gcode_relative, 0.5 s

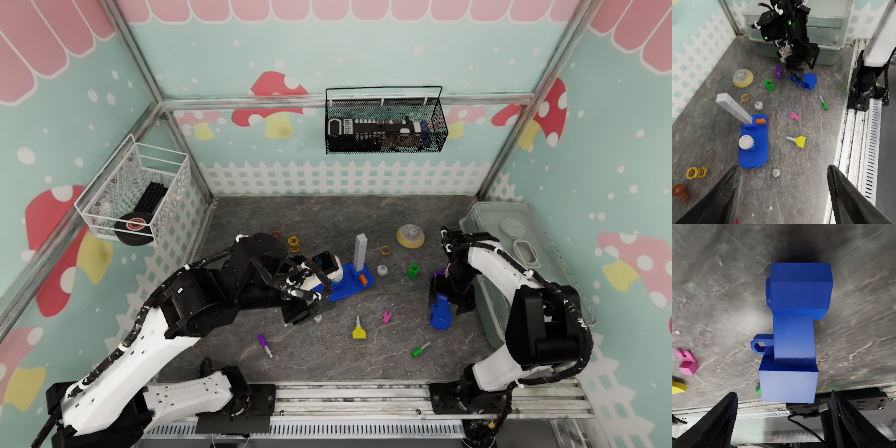R 218 -269 86, -23 10 -97, -33 -94 -2, 72. L 149 69 350, 34 -72 -61, -94 -32 -14, 66. Camera -115 47 883, 63 -1 -78, -1 -100 0

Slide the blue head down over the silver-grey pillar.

T1 G91 G1 X-0.3 Y0.4 Z0.5 A0.0 B0.0 C0.0 S72.7
T2 G91 G1 X-2.5 Y-7.0 Z-7.8 A-4.2 B1.6 C3.2 S66.5
